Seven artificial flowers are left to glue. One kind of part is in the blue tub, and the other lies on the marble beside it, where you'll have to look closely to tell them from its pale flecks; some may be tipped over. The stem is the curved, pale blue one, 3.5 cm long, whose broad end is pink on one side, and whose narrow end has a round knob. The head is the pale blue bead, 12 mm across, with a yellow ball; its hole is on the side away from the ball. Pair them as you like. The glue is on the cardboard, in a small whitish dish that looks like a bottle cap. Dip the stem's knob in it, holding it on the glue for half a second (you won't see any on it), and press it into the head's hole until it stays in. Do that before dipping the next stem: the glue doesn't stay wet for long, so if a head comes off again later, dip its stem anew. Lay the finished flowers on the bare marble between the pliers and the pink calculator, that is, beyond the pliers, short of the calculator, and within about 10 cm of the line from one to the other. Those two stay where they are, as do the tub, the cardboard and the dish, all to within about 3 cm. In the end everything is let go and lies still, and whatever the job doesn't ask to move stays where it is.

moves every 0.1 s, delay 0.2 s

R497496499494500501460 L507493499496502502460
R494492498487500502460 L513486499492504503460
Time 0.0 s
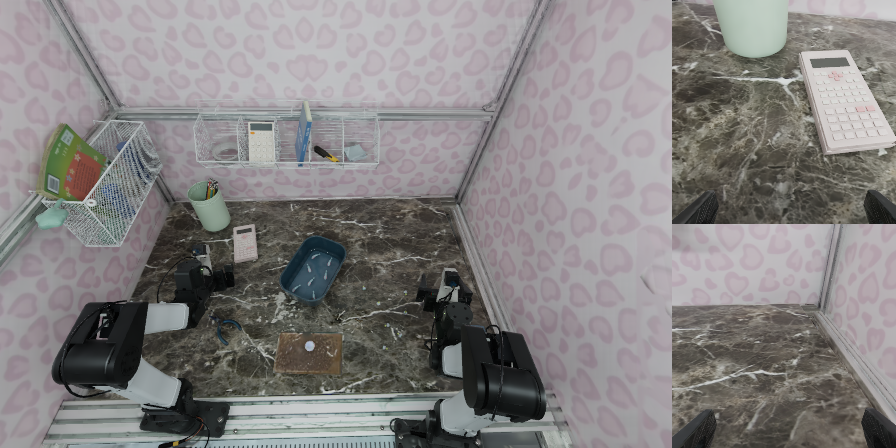C550 R577698361514514598599495487093 L406713378495552585599492511093

R484488495476500503460 L531475498488507506460
R474494492465500505475 L544464500487509508476
R467515484453500506484 L554468494483510509485
R465536474443502507500 L553478487479509509500
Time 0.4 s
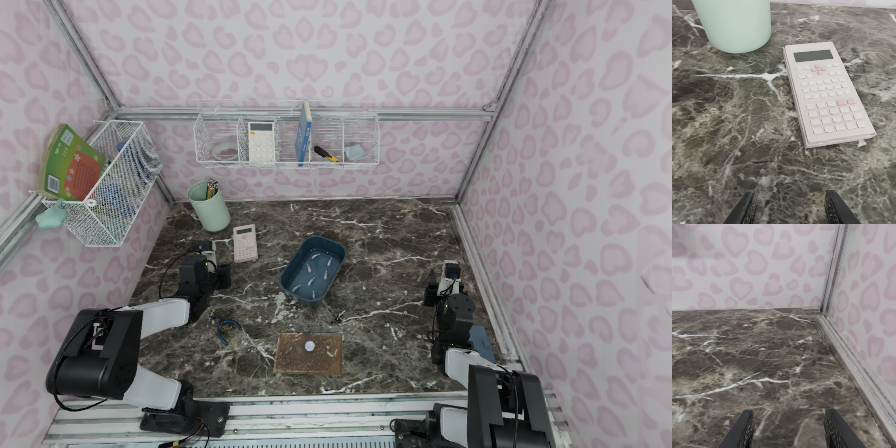C550 R572685362511519597599495490033 L415706379500558582600496503033

R463543466439503507500 L550486483477508509500
R462535461440504506500 L549488482477507509500
R464532459442504505500 L550492483477507509500
R467531455443505504500 L550494482478507509500
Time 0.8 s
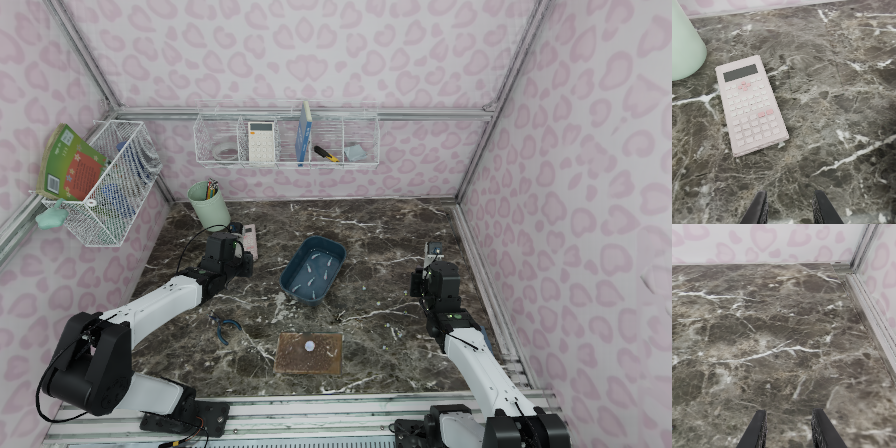C550 R560687361506554584600497495030 L434697379507568573599501489030

R470530453445505503500 L550494482479508508500
R470523454447504503500 L551493482479508508500
R475518457452503504500 L552494483479510507500
R480515460456503504500 L553496483479511507500
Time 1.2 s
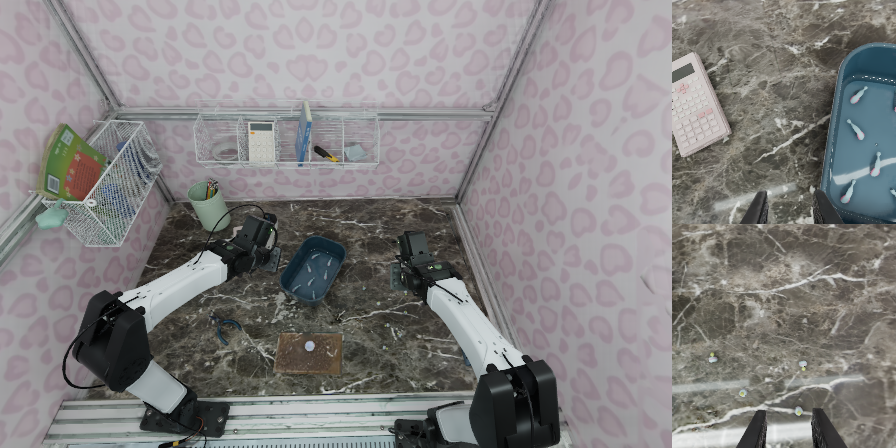C550 R548692356503588548600499496030 L455692377511580559597504476030

R486511463465502503500 L549508481477514506500
R489507468472501503500 L546518480476516505500
R493503473481501502500 L526519481481512504500
R496500479487501501500 L509514483487508504500
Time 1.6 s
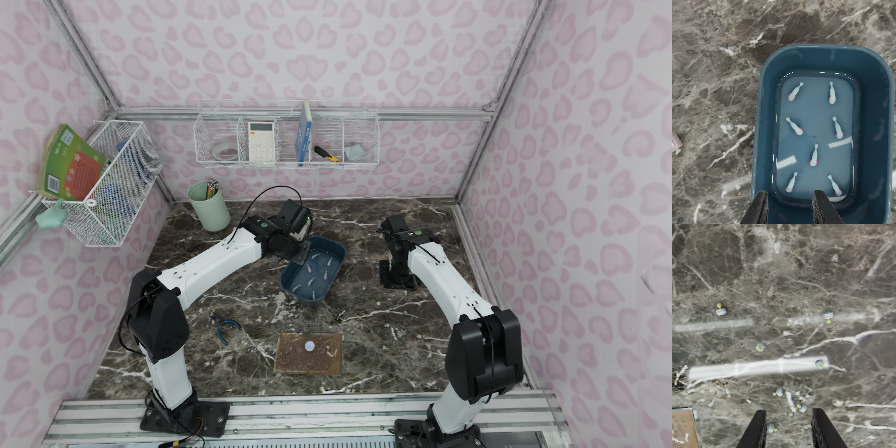C550 R541696351500599511600501494030 L477690376516590541592502460030

R497500484491501500500 L498505486492504503500
R497500488493500500500 L498498493496502501500
R497500491494500500500 L499496496
R497500492495500500500 L500496498
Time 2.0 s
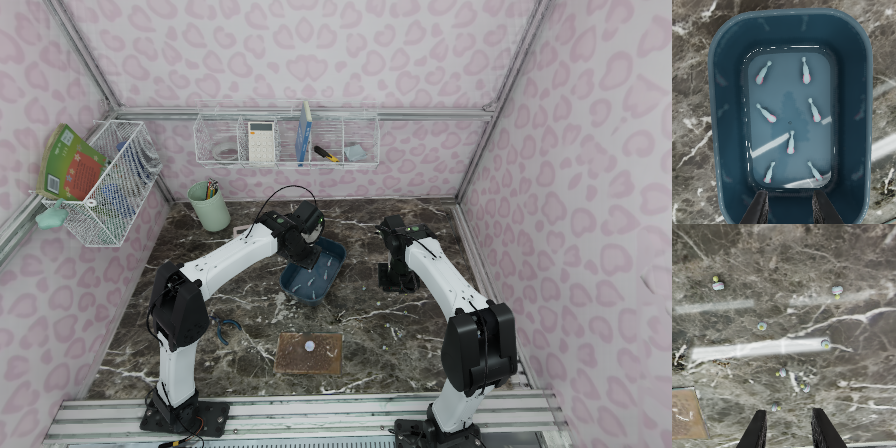C550 R541696348499600505600501494030 L479695372515594530590500455030

R498500493496500500500 L500496499
R499500494497500500500
R500500497
hold
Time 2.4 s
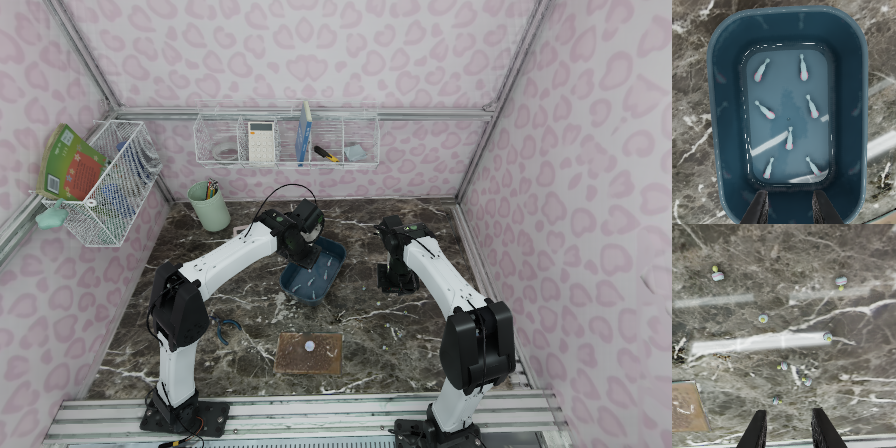C550 R540696346499600501600501494030 L480693372515594529589500454030

hold
hold
hold
hold
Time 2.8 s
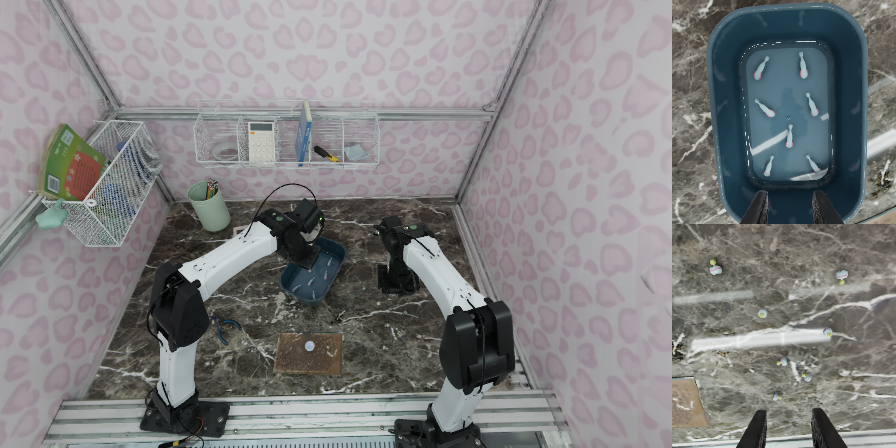C550 R540696345499600500600501494030 L479694372515595529589500454030

R498496503502494501500 L498498499497503504500
R497492504504488502500 L495495498494506508500
R493500508508478504500 L488504494488510514500
R490508511511470505500 L479517487483513520500
R487520514514465506500 L471534480479515523500
R486527516516463506500 L466543478477516524500
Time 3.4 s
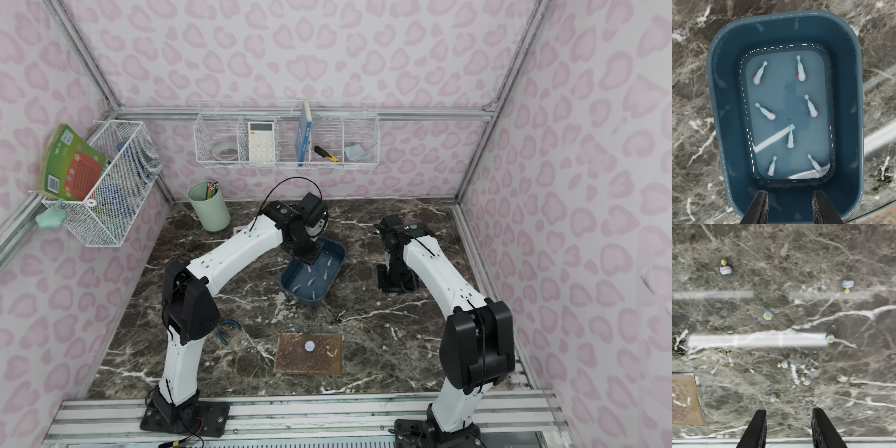C550 R539696346497600501600503504030 L481692373511596524586503449030

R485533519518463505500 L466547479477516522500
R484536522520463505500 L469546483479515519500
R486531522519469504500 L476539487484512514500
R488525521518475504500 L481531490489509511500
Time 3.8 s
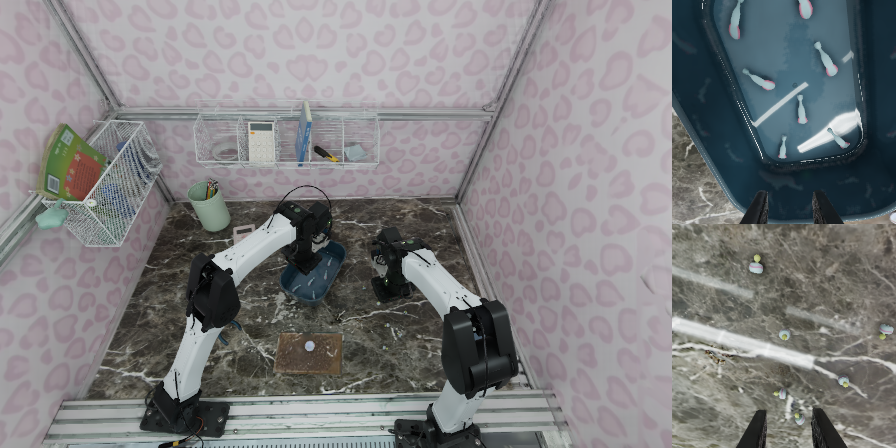C550 R537708347492599506593506536030 L474705369494600503576506435030

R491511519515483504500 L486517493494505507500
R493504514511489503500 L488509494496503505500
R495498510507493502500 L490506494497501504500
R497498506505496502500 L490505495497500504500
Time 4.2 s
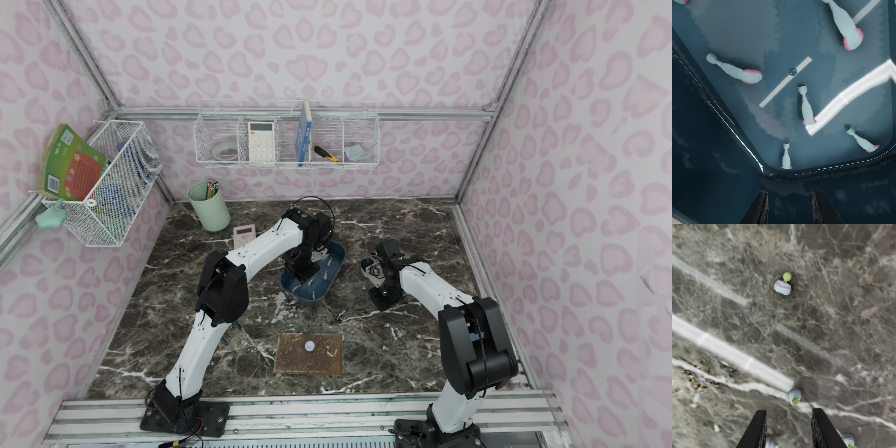C550 R534717351486598516583503556030 L471714367486599494569505428030

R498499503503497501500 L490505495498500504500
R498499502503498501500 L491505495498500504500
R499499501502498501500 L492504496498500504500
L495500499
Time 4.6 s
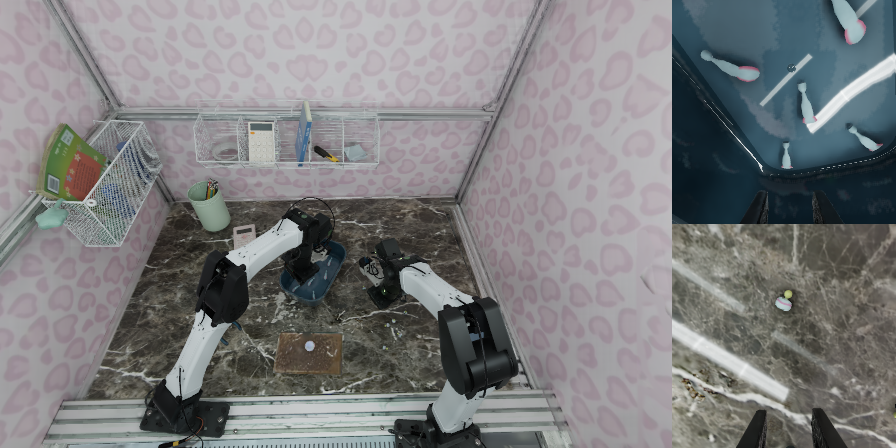C550 R534716352485597518581501558030 L470715366484598492569505428030

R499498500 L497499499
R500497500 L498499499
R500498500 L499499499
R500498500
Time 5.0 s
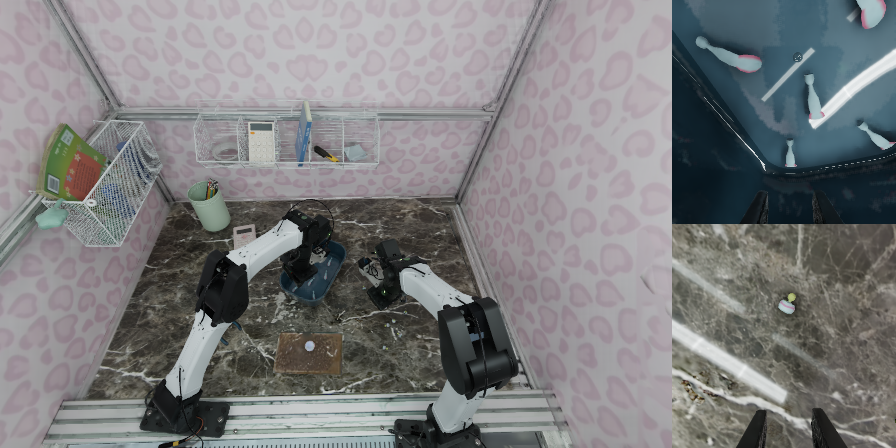C550 R534717352484597519580502560030 L469715366482598492569506428030

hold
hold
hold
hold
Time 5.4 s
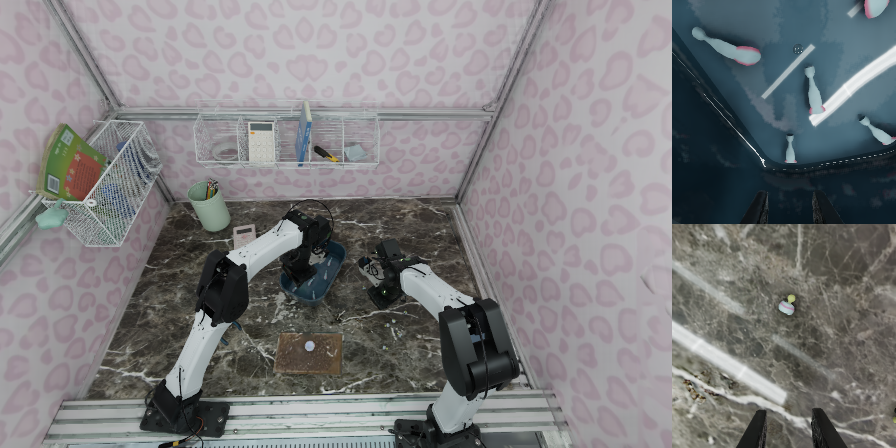C550 R533716352484597519580501560030 L468715366482598491569506428030

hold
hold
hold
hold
